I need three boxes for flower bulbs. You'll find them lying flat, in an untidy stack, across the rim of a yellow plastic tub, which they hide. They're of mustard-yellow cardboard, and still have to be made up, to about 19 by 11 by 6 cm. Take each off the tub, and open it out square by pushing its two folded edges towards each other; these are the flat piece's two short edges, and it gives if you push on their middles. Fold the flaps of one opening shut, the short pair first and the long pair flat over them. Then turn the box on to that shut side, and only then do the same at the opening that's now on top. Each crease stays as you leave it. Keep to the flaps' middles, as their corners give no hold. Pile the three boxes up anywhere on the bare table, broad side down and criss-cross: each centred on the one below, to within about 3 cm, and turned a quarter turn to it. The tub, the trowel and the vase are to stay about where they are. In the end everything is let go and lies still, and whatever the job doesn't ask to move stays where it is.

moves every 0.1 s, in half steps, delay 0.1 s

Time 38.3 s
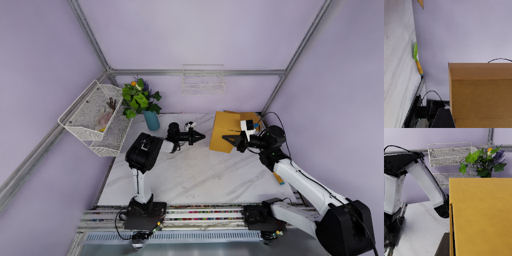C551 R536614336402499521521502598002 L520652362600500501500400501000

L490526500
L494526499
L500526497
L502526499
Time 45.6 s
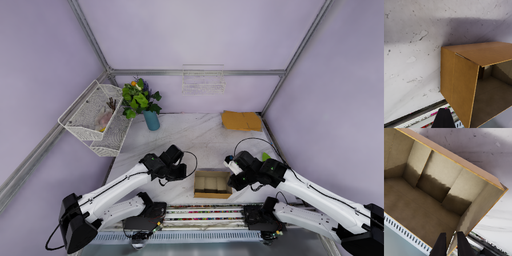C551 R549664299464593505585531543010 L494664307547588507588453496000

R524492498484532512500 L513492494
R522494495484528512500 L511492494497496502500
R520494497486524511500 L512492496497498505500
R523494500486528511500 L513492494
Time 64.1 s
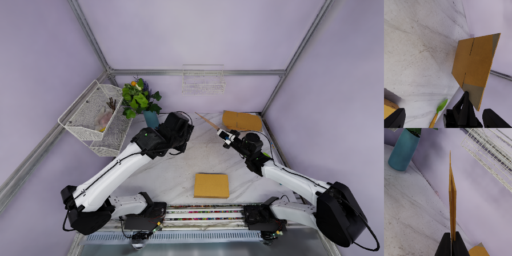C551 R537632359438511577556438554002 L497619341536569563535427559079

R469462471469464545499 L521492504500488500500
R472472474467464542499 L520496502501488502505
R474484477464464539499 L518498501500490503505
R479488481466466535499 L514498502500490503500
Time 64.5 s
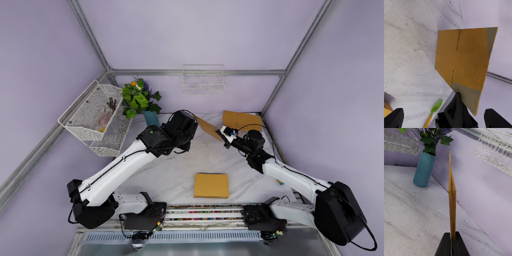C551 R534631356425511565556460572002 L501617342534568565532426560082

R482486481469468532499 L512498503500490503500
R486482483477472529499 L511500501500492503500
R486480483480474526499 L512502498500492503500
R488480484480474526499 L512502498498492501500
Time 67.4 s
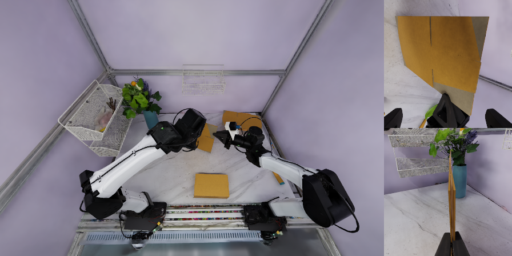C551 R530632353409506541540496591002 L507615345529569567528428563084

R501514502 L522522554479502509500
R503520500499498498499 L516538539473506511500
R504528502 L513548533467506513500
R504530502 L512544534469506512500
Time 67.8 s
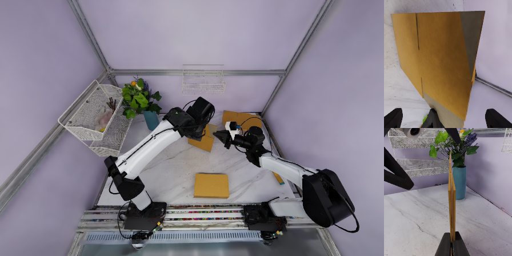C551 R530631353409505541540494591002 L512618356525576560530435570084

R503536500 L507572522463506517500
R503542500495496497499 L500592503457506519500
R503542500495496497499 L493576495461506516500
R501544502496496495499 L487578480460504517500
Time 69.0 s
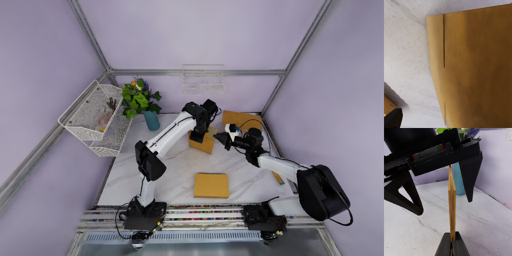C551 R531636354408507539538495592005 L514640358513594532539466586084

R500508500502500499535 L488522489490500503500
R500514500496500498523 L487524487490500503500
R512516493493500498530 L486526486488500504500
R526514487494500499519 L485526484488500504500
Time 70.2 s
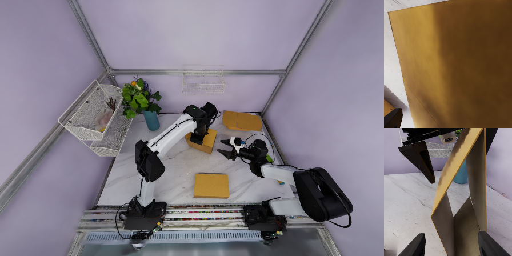C551 R539651344408509539537487592053 L514645358511595530539468586084

R491514492532504495500 L490506490
R490528488526504494500 L490508490
R492518493519504495500 L490506490
R493510498519504498493 L490504490
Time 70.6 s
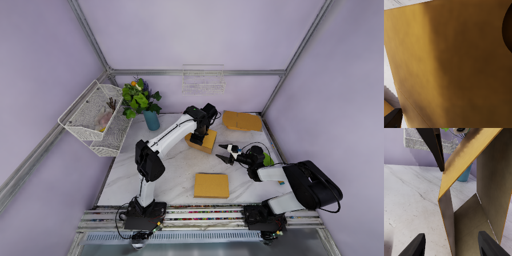C551 R538658341409508540537476590053 L514646358511595529539469587084

R493508498517504499493 L490502490
R493516495513504497500 L490502490
R493514495512504498500 L489502493
R495506497512504498500 L492498496
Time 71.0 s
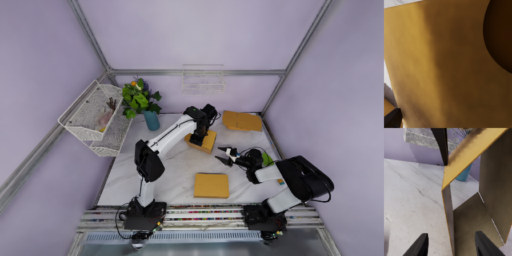C551 R537661340409507541537469588046 L513647357511595528539470587084

R493508498510504500500 L495500497
R495510497509504498500
R495512497509502498500
R496506498506502498500
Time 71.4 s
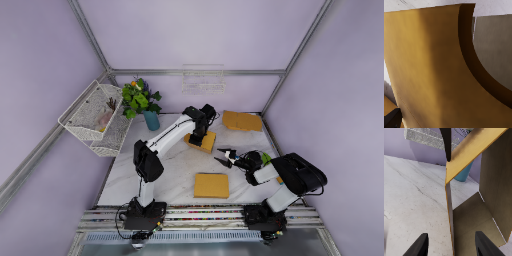C551 R537663339409506541537465586046 L513647357511596527539471587084

hold
R497496502
R497498502
hold
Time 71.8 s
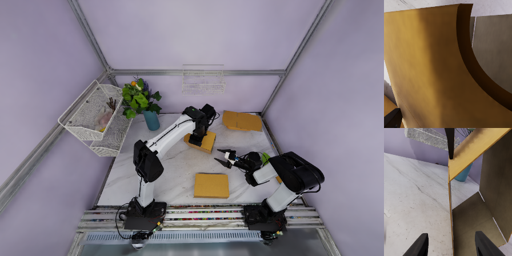C551 R537664339409506542537462585046 L513647357512596527539471587084

hold
hold
hold
hold
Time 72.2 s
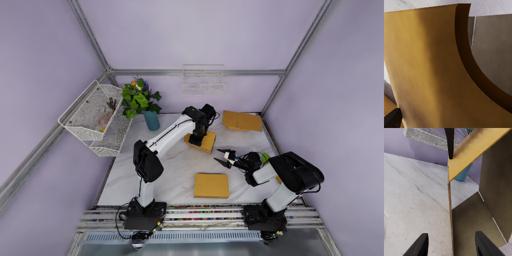C551 R536664339410506542537462585046 L513647357512596527539471587084

hold
hold
R473500511501498502500
R448500521504498502500
R427500533504498505493
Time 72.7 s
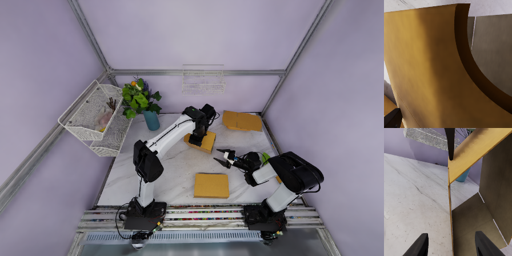C551 R534663339409506541536462585046 L513647357512596527539471587084

R427502540502502506493
R433500544502504506491
R433498544501504507495
R444498539501504507489
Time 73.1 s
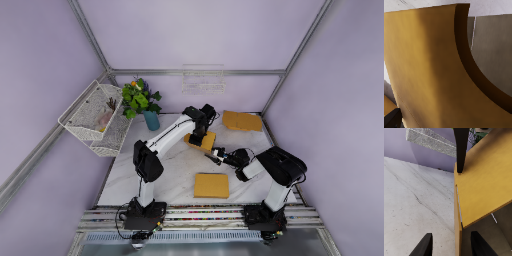C551 R519663345408502538534459585035 L513647357512596527539471587084

R455504533498504507491
R476508522495504504489
R490508516495504504493
R497506510496502501476
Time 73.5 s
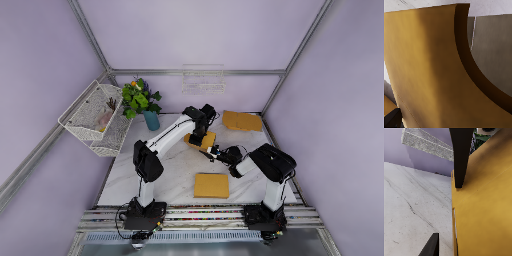C551 R514663348408500539535459584023 L513647357512596527539471587084

R499506508496502501479
R499506506496502501494
R499508506
R499506506
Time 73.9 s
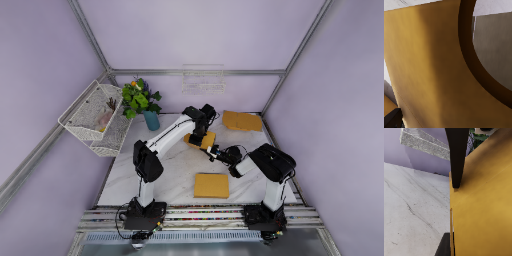C551 R514662348408500540536460584002 L512647357512596527539471587084

R498506504
R500508503 L498474491508510494500
R500508503 L494446479513520487500
R500508503 L494442479513520487500
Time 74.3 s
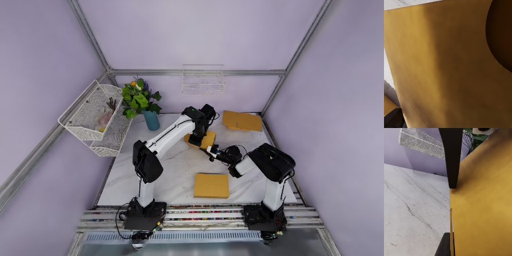C551 R514662349408499540537461584002 L512647356512595528541470586084

R500506503 L497424477516526482500
R500506500 L498426476518530481500
R500506500 L501452482512526486500
R500506500 L499444480512528483500
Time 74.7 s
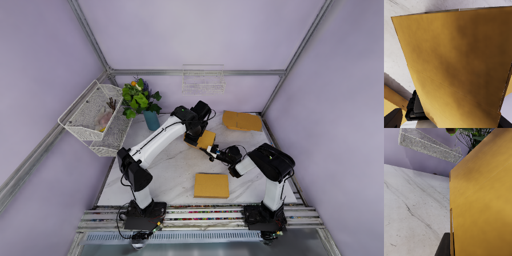C551 R514662349408499540537461584002 L510635352523591534547459578084

R500506500 L502436480515530480500
R500506500 L502450483513524484500
R500496500 L500444487515526483488
R500486500 L498444494516530482488
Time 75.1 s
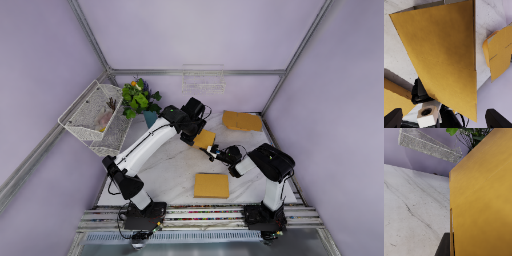C551 R514662349408499540537461584002 L508625348536586538553448567079

R500476500 L495442497517534479486
R500468500 L493436495520536477492
R503460498 L497432493521538475488
R503452495 L501430492523540474492
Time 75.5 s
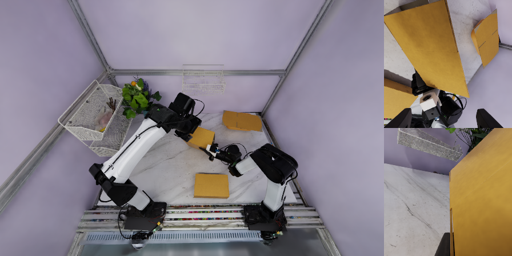C551 R513662350409503541537463585002 L504616347548579539556439555062

R503444495505498503499 L502430493523540474488
R502436493509498505499 L504430492524542476492
R525400480500492510499 L531420491524542476483
R548364467491486515499 L558404487527542473487
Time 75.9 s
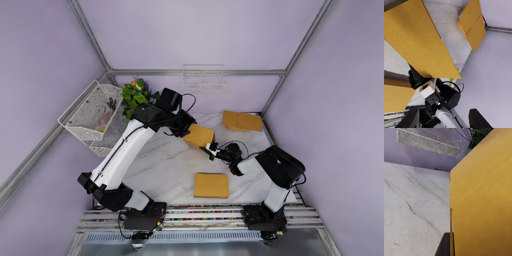C551 R513660349409507541536466587002 L502609346559572537558430543047

R565336453485482520499 L578396486526542472480
R574344446477478519499 L587408487523542474487
R570372437464472513499 L591420489520542477481
R566384435458470511499 L588422488520540477487
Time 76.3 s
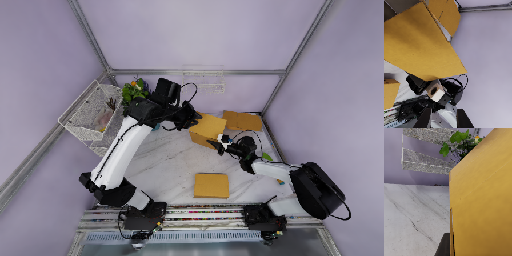C551 R523636346407500537536474590002 L511594344573559535554419522023

R564378433458468511499 L584420487520540477480
R565374428459468512499 L582418483520540477487
R542414441469472509499 L561444487515530483500
R520454451481478505499 L540474489505520491500
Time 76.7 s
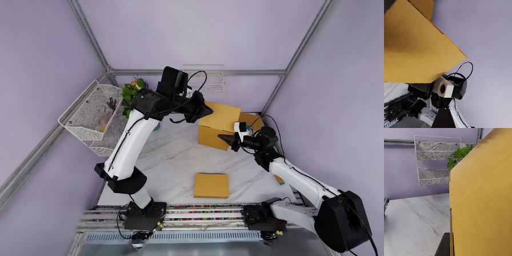C551 R534617341404501529529495596002 L522581343584547528547412504000

R504486463490484503499 L521498491499512496500
R503490472498488501499 L517498496499510496500
R504482476507492502499 L517496499502510496500
R504480479510492503499 L517498499502508496500
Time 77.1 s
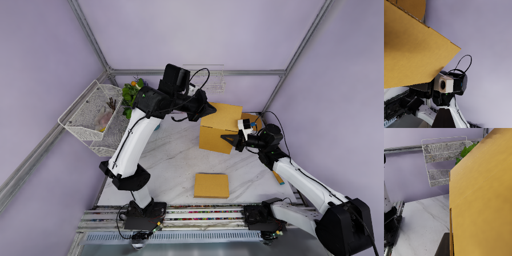C551 R535616338403503523523506597002 L524580342586545525546411502000

R505478483512496503499 L516496500502508496500
R506480488511498501499 L511496501502504496500
R504486492510500503499 L508496504
R502494499 L505494503
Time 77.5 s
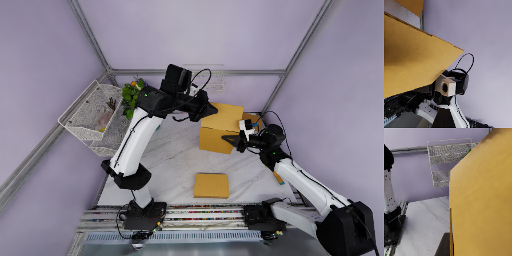C551 R536614336402501521521503598002 L525580342587544522545411501000

L502498503
R500506503
R501508504
R500508503
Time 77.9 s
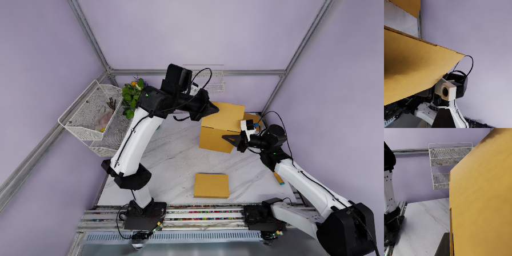C551 R536613335402500520520500598002 L526580342587543522544410500000

R500506503
R500504503 L498496497
L498496497
L498496497
L496496498
L496496498
L518510513
L539522533
L547528539
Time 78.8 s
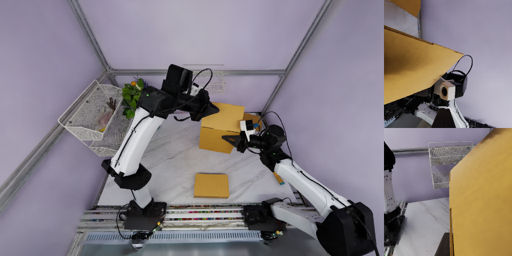C551 R536613335402500520520501598002 L527579342588543522544410499000

L542554556
L531572565
L520572563
L512550554
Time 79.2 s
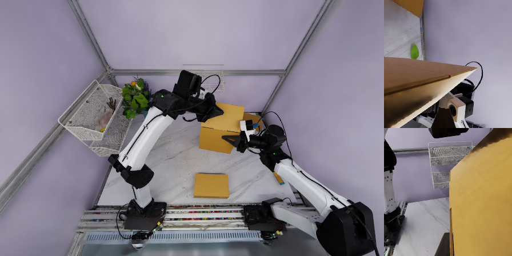C551 R536613335402500520520501598002 L534592349586547519547412503000

L504522540508498494500
L502512532509500493500
L497504522511500494500
L495502517511500494500
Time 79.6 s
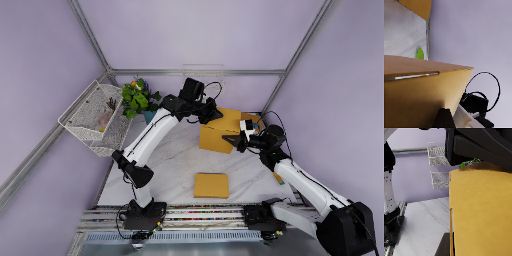C551 R536614336402500521521502598002 L536598354586547520547412504000

L466494502508502491500
L436490487507504487500
L418484478505506483500
L414480482504512473500
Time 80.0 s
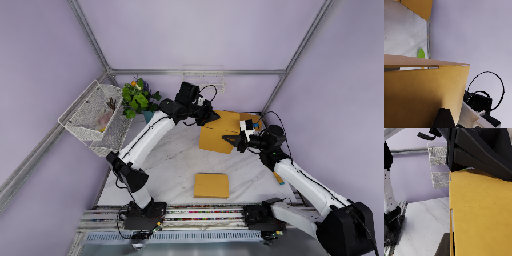C551 R536614336402500521521502598002 L530601353587544520545411504000

L420484490504518463500
L454514491502524458500
L488534484501528453500
L521538481501530450500
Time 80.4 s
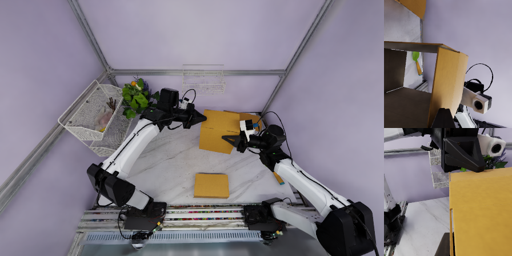C551 R536614335402500521521502598002 L517604352594531516531405504000

L533526484504528448500
L547502485508522453500
L556486483512518457500
L526496497512514470500
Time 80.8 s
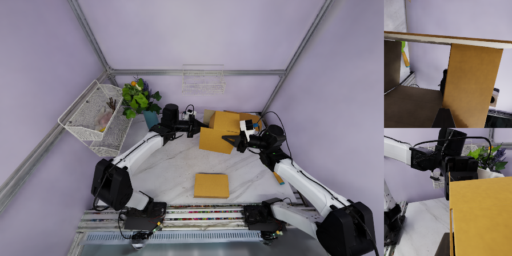C551 R536614335402500520520502598002 L523615349599510504509401506000

L485520517509508480500
L458538528504504489500
L443550535503502495500
L441558535
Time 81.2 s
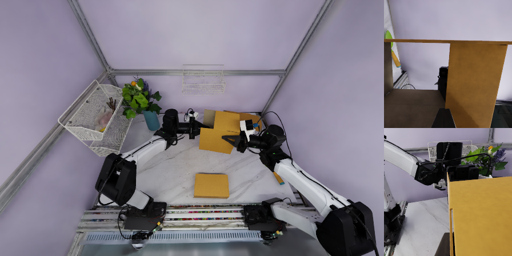C551 R536614335402500520520502598002 L521618351600502502502400503000

L443560528
L459574522502506499500
L474586516502506499500
L484586512502506499500
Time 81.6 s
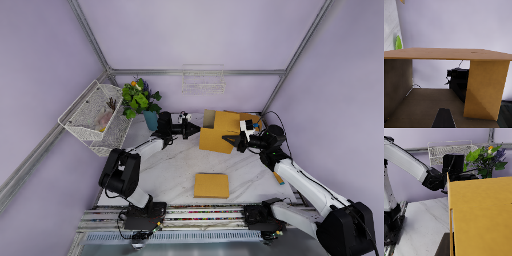C551 R536614335402500521521502598002 L513627356600501502501400503000

L489588512
L490584513506502498500
L490582513506500498500
L491586515
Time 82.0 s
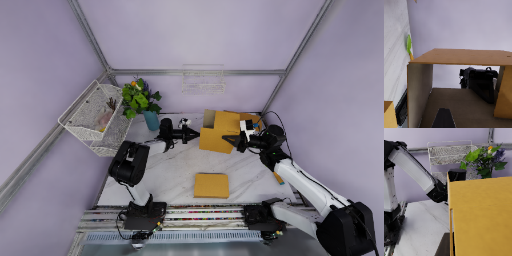C551 R536614336402500521521502598002 L513643357600501500501400504000

L490588516
L491586515
L520556502
L549524491
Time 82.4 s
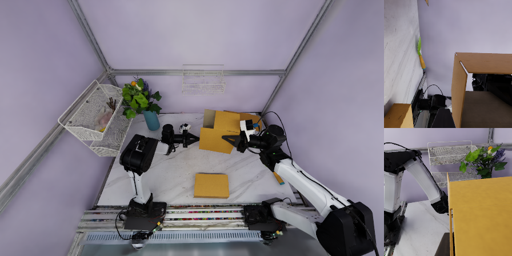C551 R536613336402500521521502598002 L513655359600501500501400504000

L555502489
L543472493
L521446507
L514422514500492500500
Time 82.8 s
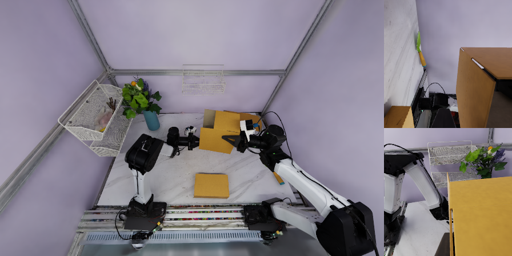C551 R536613336402500521521502598002 L521655355600501497501400502000

L522404511502494499500
L531420506
L540446502494496502500
L535474503490494503500
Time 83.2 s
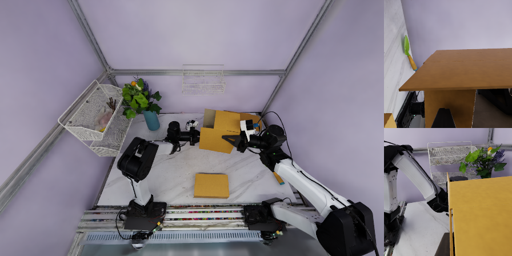C551 R536613336402500521521501598002 L524641355600499498499400498000

L531486506491494505500
L489482512494494502500
L450472514497494502500
L427464515
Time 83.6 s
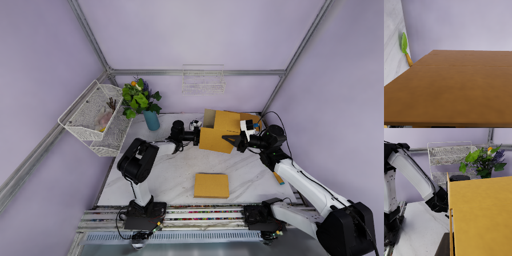C551 R536613336402500521521501598002 L527639354600501498501400502000

L411464507
L410476493
L425490483494504502500
L447490456494506502500
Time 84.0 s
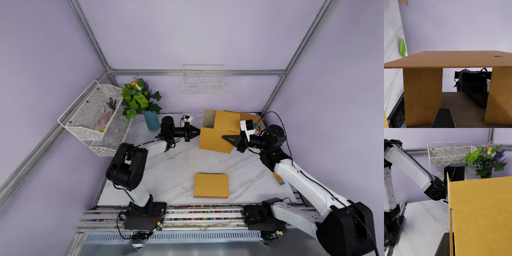C551 R536613336402500521521501598002 L514633357600500503500400500000

L465488431496506501500
L474484416496506501500
L477478416
L478480418
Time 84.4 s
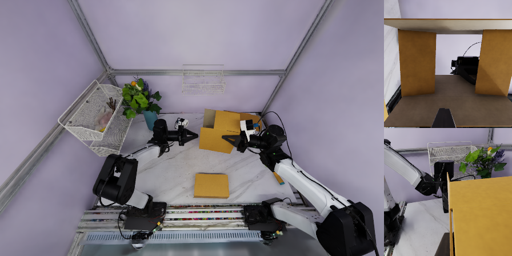C551 R536613336402500521521501598002 L508628345600499501499400499000

L479486422494500502500
L515496445493500503500
L553506468493500503500
L564518490490498503500
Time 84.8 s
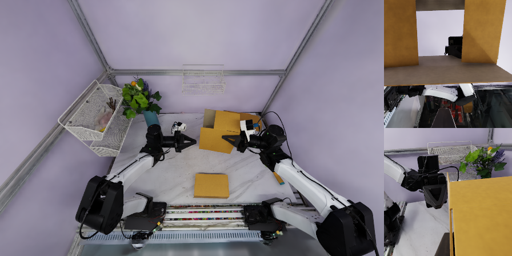C551 R536613336402500521521501598002 L509624332600499497499400497000

L549518535491492505500
L532512575493488503500
L537500594497490502500
L543492589500492500500
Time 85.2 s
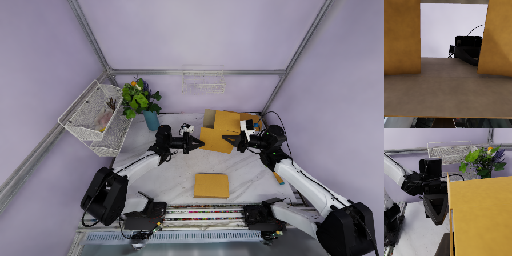C551 R536613336402500521521501598002 L516627336600501497501400502000

L547488572502494499500
L550490560502494499500
L552492540
L549492530502494499500
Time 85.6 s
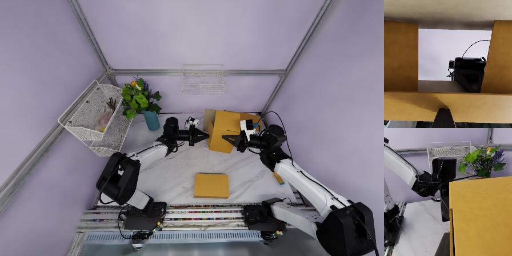C551 R536613336402500521521501598002 L524626346600501497501400503000

L503494536502492499500
L465496546502494499500
R496502495 L445496549
R498502497 L430496556
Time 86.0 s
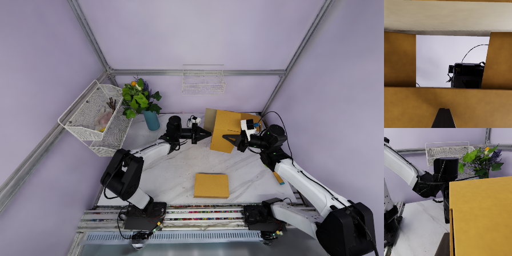C551 R537613336403500522522501597002 L524626349600501500501400502000

L428498550
L437502540
L466502553
L494502569500506500500
